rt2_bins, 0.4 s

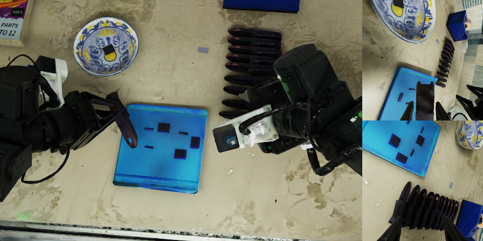R 260 -78 110, 35 48 -81, 83 25 50, 55. L 262 152 98, 43 -66 -62, 22 -59 78, 26. Camera 3 2 860, 31 4 -95, 1 -100 -4

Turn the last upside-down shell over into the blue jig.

0 128 126 139 154 91 160 100 132 92 144 80 116 102 255
